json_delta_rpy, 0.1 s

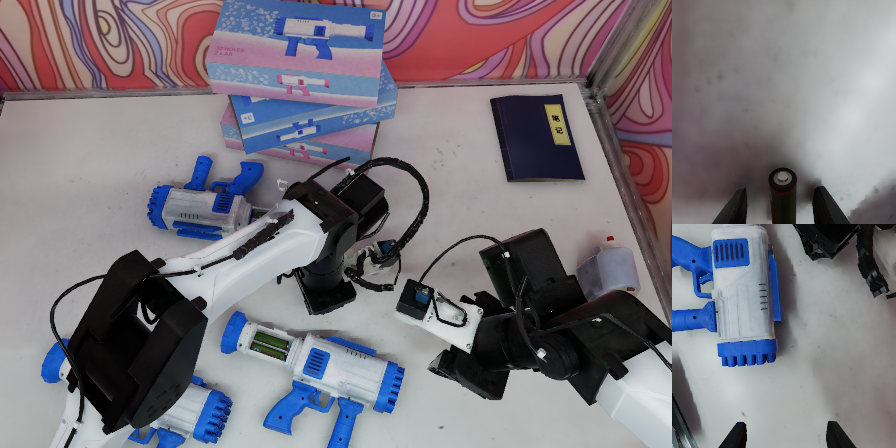R 208 -163 138, 19 41 -89, 90 -43 0, 45. L 332 -15 13, 0 1 -100, -93 -36 0, 40. Camera 20 -17 795, 49 -3 -87, -3 -100 2

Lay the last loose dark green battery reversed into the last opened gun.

{"left": {"grip": 0.38}}
